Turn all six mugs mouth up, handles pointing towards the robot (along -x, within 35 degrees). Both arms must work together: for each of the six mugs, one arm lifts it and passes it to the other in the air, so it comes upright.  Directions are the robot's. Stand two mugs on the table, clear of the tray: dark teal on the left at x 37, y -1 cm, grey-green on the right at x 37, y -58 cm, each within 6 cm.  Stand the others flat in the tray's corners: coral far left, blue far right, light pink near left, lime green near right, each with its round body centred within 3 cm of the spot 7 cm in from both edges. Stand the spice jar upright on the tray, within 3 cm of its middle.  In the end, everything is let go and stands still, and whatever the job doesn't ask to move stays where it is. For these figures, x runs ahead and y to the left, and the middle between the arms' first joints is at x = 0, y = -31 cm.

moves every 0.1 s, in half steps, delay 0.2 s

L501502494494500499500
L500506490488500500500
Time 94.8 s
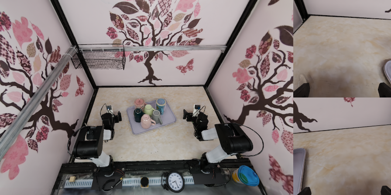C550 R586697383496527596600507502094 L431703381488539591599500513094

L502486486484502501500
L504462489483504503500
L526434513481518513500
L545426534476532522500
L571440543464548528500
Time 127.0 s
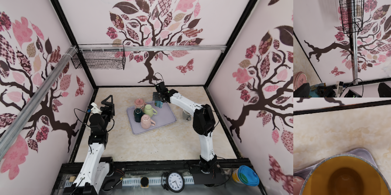C550 R527688409495576565600507499086 L444646367516495599514401492093

R531530520515512484490 L489566504478498500500
R531518520515512484490 L489560506478496498500
R535504521515512486490 L489556506480496498500
R539500523515514486490 L489556506480496498500
R539500519513514486490 L489550506482496499500
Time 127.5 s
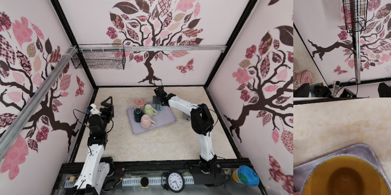C550 R527697409497576565600505499086 L444649366517498599515401495093

R536500517513512484490 L491536504488496500500
R534502516511512484490 L495518503494498499500
R534502516511512484490 L498506502
R534502514511512486490 L498496502
R534500514513512486490 L498494502
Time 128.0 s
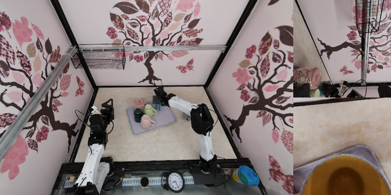C550 R527697409497576565600505499086 L443656367516506599514401504093

R532500514511512486490 L498494500
R528496511510510488490 L498494500
R525494511508510491490 L498494500
R519496507505508493490 L500494500
R511496504503504496490 L500494500
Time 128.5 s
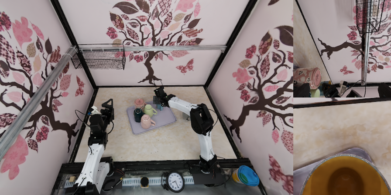C550 R530698410502573568600501496086 L443656367516506599514401504093

R506498503 L500494500
L500494500
L500496500
hold
hold
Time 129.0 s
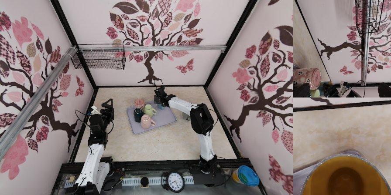C550 R532697411506572570600498494086 L442656367516506599514401504093

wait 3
R498510498496500499490
R498522498
R498520498496500497514
R498516498496500499508
R498512498496500499507
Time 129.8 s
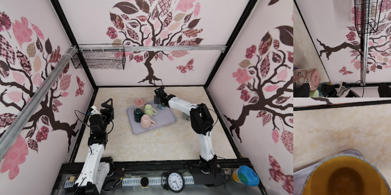C550 R532698411506572569600498494086 L442655367515505599514401503093

R499518492492500499500
R502522488491498496500
R502522488491498496500
R502518488491498496500
R502512488492498497500
R497490481494498499500
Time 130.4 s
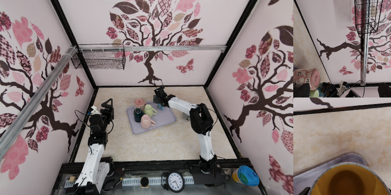C550 R531697413505570571600499493092 L442655367515505599514401503093

R492466474
R495442459
R501418449494500499500
R472388430498486502500
R446368417499474504500
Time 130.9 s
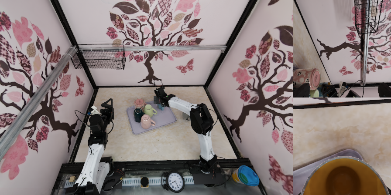C550 R532697410507573568600496493092 L442655367515505599514401503093

R414396399493456503500
R396434388486442499500
R385470374481430494492
R380486365479424494492
R382484363482424497495
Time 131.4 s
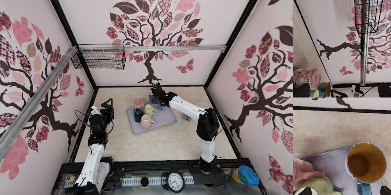C550 R519679396493573568599497514091 L442655367515505599514401503093

R388474364488424500500
R405474383493436505500
R420480402495446505500
R451496436495464503500
R473510461496476501500
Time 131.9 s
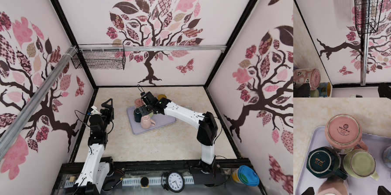C550 R496679374469579553584497554085 L442655367515505599514401503093

R488510477496486501500
R493510481496490501500
R495504483495492503500
R495504485495494503500
R497504483496494501500
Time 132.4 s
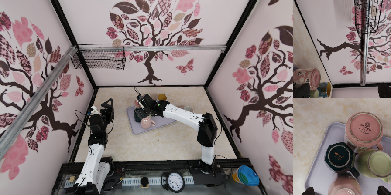C550 R492680369464579549578497562085 L442655367515505599514401503093

R497502483496494501500
R499502486496496501500
R498498489
R499494494
R499492494
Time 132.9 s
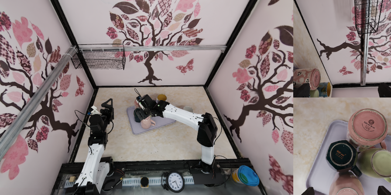C550 R492681368463580547577498564085 L442655367515505599514401503093

R501492496
R501492496
R500494498
hold
hold
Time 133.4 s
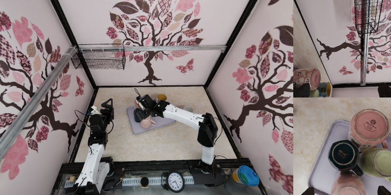C550 R491680368462580547577499564085 L442655367515505599514401503093

hold
R488502510504496503494 L511500496502504502500
R474502518507490507494 L520500491506508503500
R466526532507490507500 L538510482508514503500
R459554546505490505500 L551514477509520506500
R457580549502494500500 L551510477509520506500
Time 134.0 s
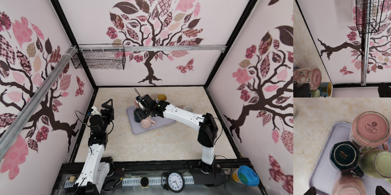C550 R490679368459579547575500566080 L443657367516506599514401504093

R460602552 L540504481509516506500
R464590552 L526494489509512504500
R464566554 L519490493508508503500
R467546549501500504500 L515486497508506503500
R472542542 L515486497506506503500
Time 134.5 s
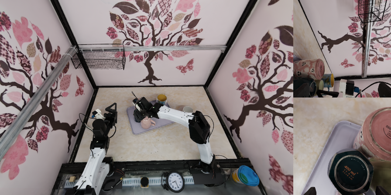C550 R484693373459580545573499569080 L448661363523505597515401501093

R483542529500500502500 L513488496506506503500
R488548520498500498500 L513488496506506503500
R491544517 L511490498504504503500
R491540515 L509492497
R490536512 L504494499
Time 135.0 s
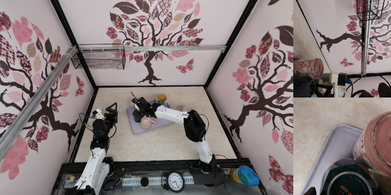C550 R482697377459579546573499568080 L449661363524503597516401499093

R490532512 L500496500
R492532509496498499477
R497528506496498497477
R500520500496498499482
R500520500496500499482
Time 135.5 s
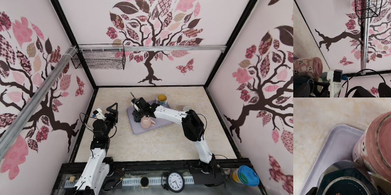C550 R481699378459579546573498568076 L450660363525503597517401498093

R503514496493500495482
R505510495491500492490
R506486491490500490490
R506462487488500490490
R502424486490500490490
R500386490493502493490
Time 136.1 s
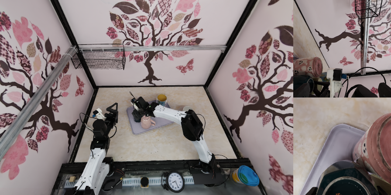C550 R481698378460580545573498568076 L450660363525503597517401498093

R478356498496506511490
R462344499493510525490
R448372509483520548490
R440404518471526562490
R445446521455530567490
